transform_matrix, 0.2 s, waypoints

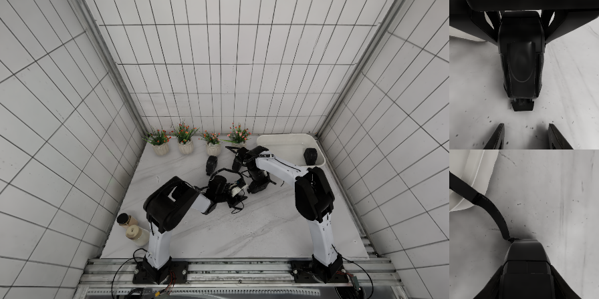R 359 -127 56, 10 -35 -93, -93 -38 4, 45. L 317 -34 13, 31 -83 -47, -93 -35 1, 42. Camera -53 61 796, 65 0 -76, 0 -100 0
right matrix: 0.365 -0.925 0.105 0.359 -0.857 -0.378 -0.350 -0.127 0.363 0.038 -0.931 0.056; gripper: 0.045
left matrix: 0.179 -0.935 0.306 0.317 -0.435 -0.355 -0.828 -0.034 0.882 0.015 -0.470 0.013; gripper: 0.042

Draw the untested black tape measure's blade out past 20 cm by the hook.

right matrix: 0.361 -0.924 0.125 0.363 -0.863 -0.382 -0.331 -0.123 0.353 0.011 -0.935 0.051; gripper: 0.030
left matrix: 0.183 -0.925 0.334 0.327 -0.428 -0.381 -0.819 -0.052 0.885 0.007 -0.466 0.010
